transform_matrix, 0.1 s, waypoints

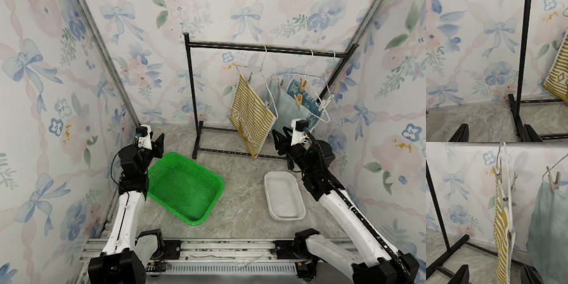R 358 -199 375, 95 33 -3, 33 -95 -1, 46. L 369 305 332, 98 -20 -4, -20 -98 1, 45. Camera -119 76 893, 63 -1 -78, 0 -100 1
right matrix: 0.027 0.326 0.945 0.358 0.000 -0.945 0.326 -0.199 1.000 -0.009 -0.026 0.375; gripper: 0.046
left matrix: 0.037 -0.203 0.978 0.369 0.002 -0.979 -0.203 0.305 0.999 0.009 -0.036 0.332; gripper: 0.045

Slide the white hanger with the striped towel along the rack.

right matrix: 0.012 0.356 0.934 0.355 0.015 -0.934 0.356 -0.194 1.000 0.009 -0.016 0.386; gripper: 0.045
left matrix: 0.025 -0.365 0.931 0.362 0.002 -0.931 -0.365 0.289 1.000 0.011 -0.022 0.386
